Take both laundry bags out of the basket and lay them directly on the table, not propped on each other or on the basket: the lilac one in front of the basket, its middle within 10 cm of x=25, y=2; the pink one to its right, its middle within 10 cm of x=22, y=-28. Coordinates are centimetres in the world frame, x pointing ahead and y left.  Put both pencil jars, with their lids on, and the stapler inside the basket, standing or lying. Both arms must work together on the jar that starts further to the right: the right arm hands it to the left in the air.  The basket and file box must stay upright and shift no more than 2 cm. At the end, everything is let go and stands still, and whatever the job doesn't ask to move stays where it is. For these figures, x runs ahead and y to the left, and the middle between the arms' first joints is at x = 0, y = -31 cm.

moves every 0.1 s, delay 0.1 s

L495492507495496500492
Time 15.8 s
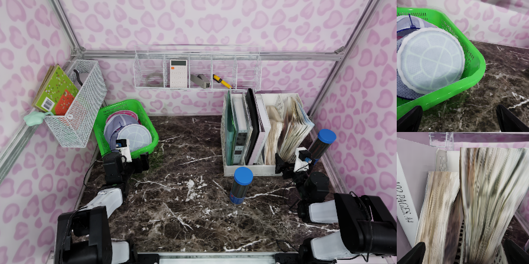C551 R589686372489504599599496512092 L434694377509543590598482499091

L490485515491492501492
L480473530483485502480
L474469540477479502484
L467484543470475501475
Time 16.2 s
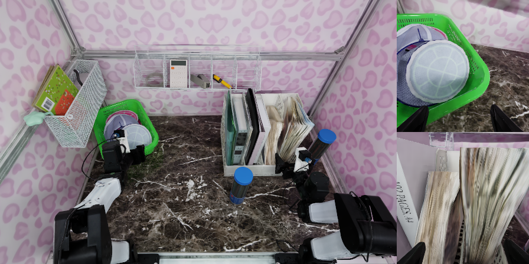C551 R589686372489504599599496512092 L430686385502549587598484507072

L463501539466473500483
L461519532464474500478
L463524527465475500487
L470522518469479500485
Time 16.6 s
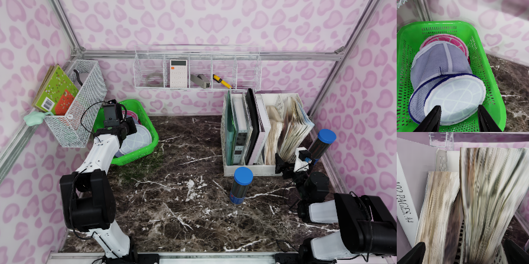C551 R589686372489504599599496512092 L418679407480570569593491536039

L474517512473481501491
L483515497480487500495
L491514488485491500500
L496514482489495500500
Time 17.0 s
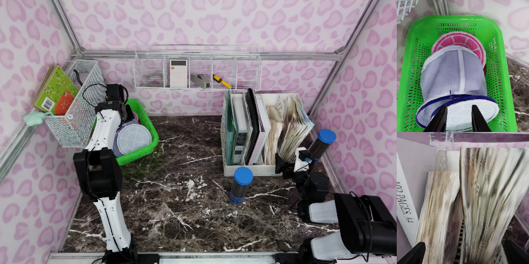C551 R589686372489504599599496512092 L412681413472580553588499548031

L498509488493496500500
L497505494496497500500
L498504496497497500500
L498503498
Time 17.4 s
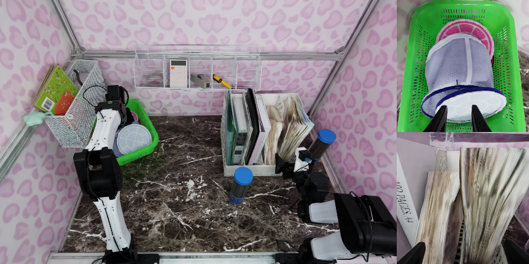C551 R589686372489504599599496512092 L412683410471583548587501550031

L499502500
L499502500
hold
hold
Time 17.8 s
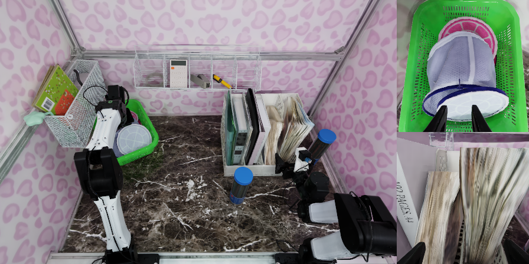C551 R589686372489504599599496512092 L412683409470583546586502551031

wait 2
L497505506
L494510510
L492514515
L492516517
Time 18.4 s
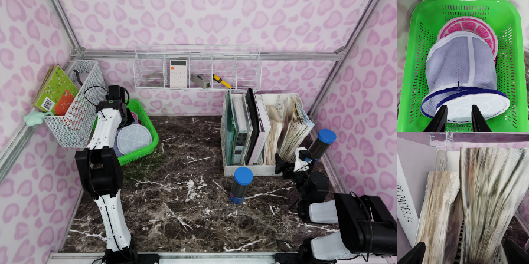C551 R589686372489504599599496512092 L411685411470584545586503551031

L490514518
L488511518503501500500
L490505514503501500500
L494500510503502500500
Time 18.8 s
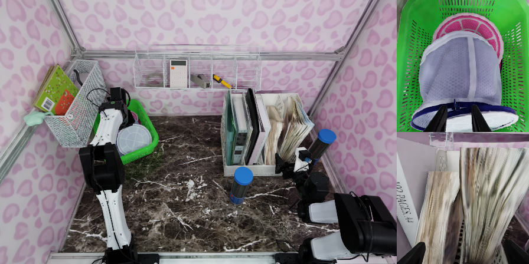C551 R589686372488504599599496512092 L409692415469584544585503553031

L497498506503503500500
L499498504502503500500
L499498504502503500470
L499499503501502500470
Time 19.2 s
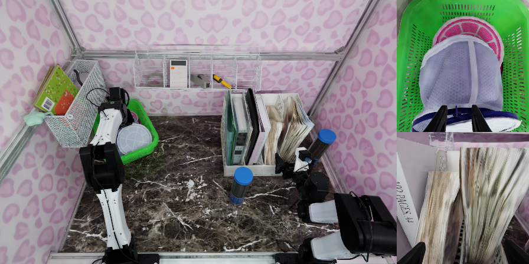C551 R589686372489504599599496512092 L408691416469584545585503552012

L499499502501502500489
L499499502501501500493
L499499501501501500493
L499500501501500500493
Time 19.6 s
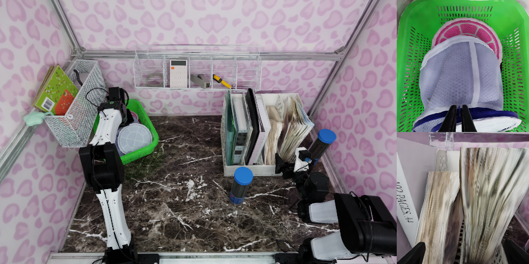C551 R589686372488504599599496512092 L408691417470583546586502551008

L501488499
L502477497
L508462491
L512451486
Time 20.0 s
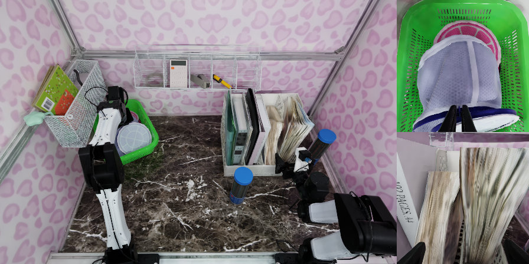C551 R589686372488504599599496512092 L408688417470583547586502550008

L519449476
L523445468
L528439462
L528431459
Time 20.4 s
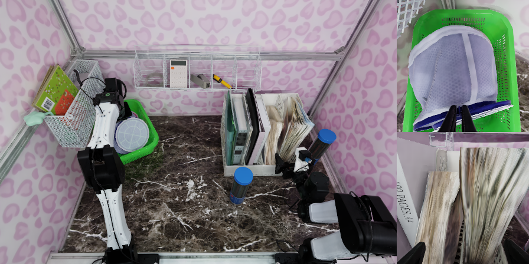C551 R589686372488504599599496512092 L411677414471584547587502550004

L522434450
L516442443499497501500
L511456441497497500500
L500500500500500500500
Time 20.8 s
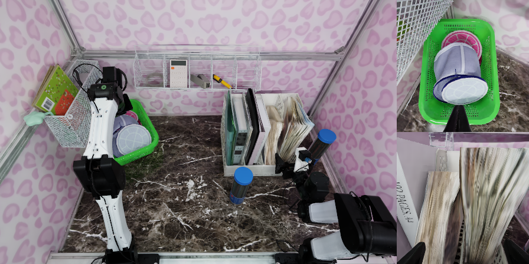C551 R589686372488504599599496512092 L418655402471581551587500549000

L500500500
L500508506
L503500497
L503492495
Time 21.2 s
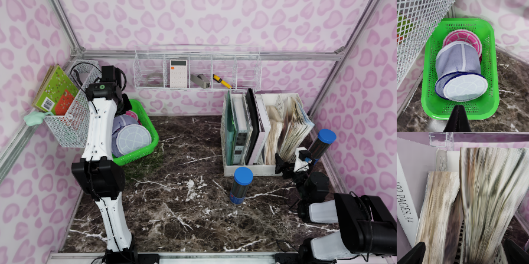C551 R589686372488504599599496512092 L418657403472582550587501549000

L503493495
L503492495
L503493495
L503494495
L503498496
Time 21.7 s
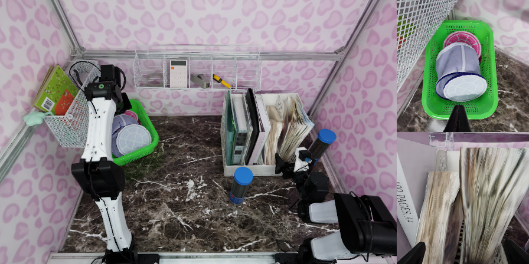C551 R589686372488504599599496512092 L418656403472581551587500549000

L502499496
L501498497
L501498498
L501498499
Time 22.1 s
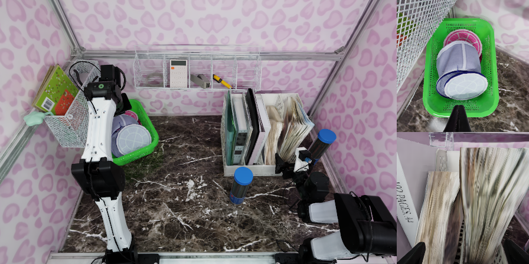C551 R589686372488504599599496512092 L418656402472582550587501549000

L500498499
L495510505501499500515
L490523511500498500515
L486542520499498500525
L482555528500497501514
L481558527501498501509
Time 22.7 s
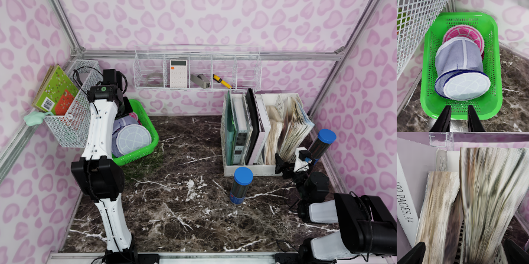C551 R589686372488504599599496512092 L417663403472583547587502549025

L483556526
L488536523503500501500
L492519520504500501500
L494510516503500501500
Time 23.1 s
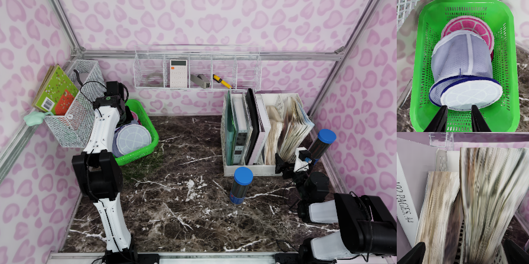C551 R589686372488504599599496512092 L413677407470583547586502551030

L495511511
L496513508
L496513507
L496512506
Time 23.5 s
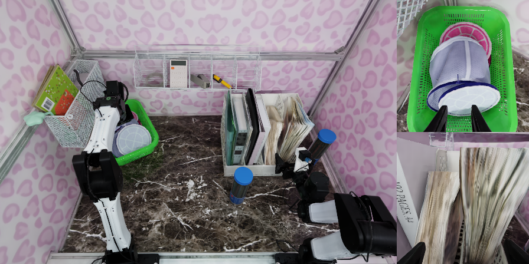C551 R589686372488504599599496512092 L413677408470583548586502550030

L497508504
L498503502
hold
L500497500
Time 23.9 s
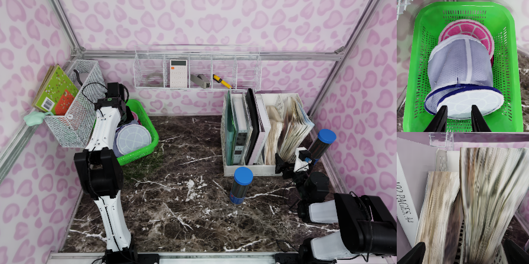C551 R589686372488504599599496512092 L412680410470583547586502551030

L500498500
L500498500
L500498500
L500498500
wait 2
L495507505
L490515510
L486523515
L486529517
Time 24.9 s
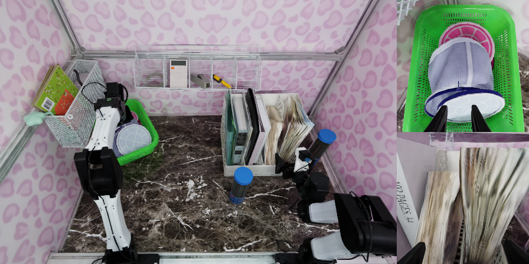C551 R589686372488504599599496512092 L410681411469583547586503551030

L490528517
L493524517
L497514513
L499506509
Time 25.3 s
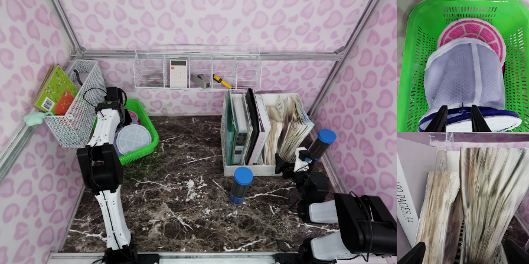C551 R589686372488504599599496512092 L406691416469583546586504551030

L500501505
L500500504
L501502502501501498470
L501502502500501498470
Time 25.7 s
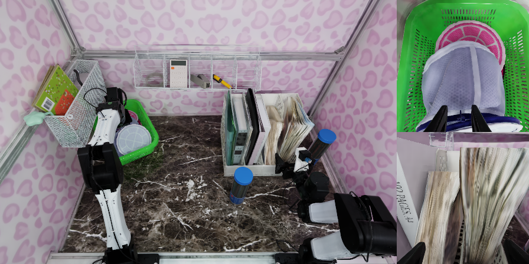C551 R589686372488504599599496512092 L406690417469583547586503551012

L501503501500500499489
L501503501
L501503500
L501503500
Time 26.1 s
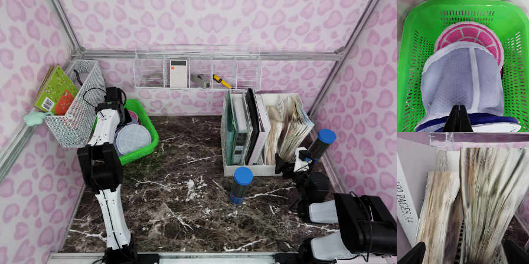C551 R589686372488504599599496512092 L406690417470583548586502551002

L500503500
L501503499
L501503499
L501502499
L501502499
L501502499
L501502499
L500502499
L500502499
L500502499
L500502499
L500502499
L500502499
L501494498
L502485496
L504474494
L506463492
L511452487
L516446482
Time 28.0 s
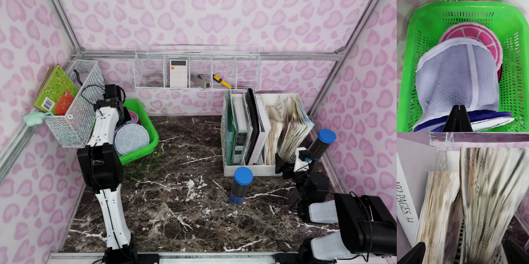C551 R589686372488504599599496512092 L407686416470584546586502551002

L522444475
L525435471
L523427466504499501499
L521422462505499501499
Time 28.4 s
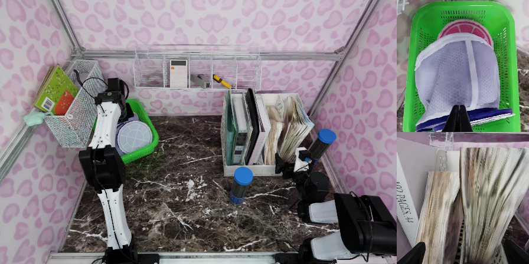C551 R589686372488504599599496512092 L414676411471585543587504550002

L515425453505499501499
L511432448504498501499
L508442447503498501499
L507452450
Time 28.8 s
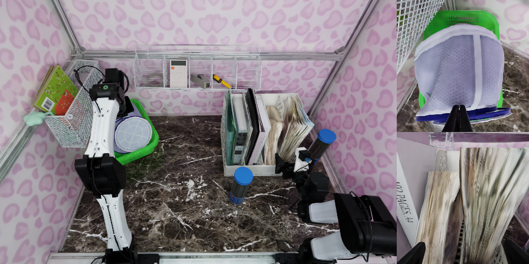C551 R589686372488504599599496512092 L418661402471584546587502550002

L505468463
L503479476
L501485486
L501486489
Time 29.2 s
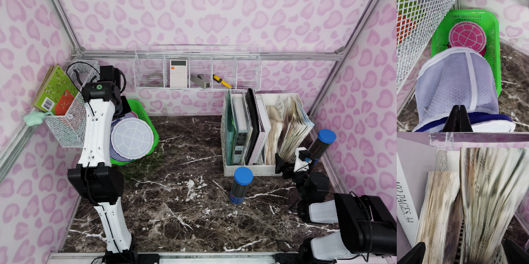C551 R589686372488504599599496512092 L419654394471584545586503551002

L501485490
L501484491503500501499
L501484491504500501499
L501486493503500500499
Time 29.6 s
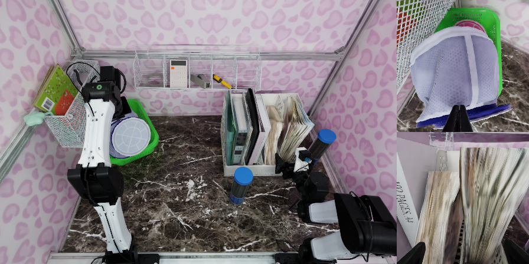C551 R589686372488504599599496512092 L419653393470584545586503551002

L500491496
L500497501
L500500503
L500500503
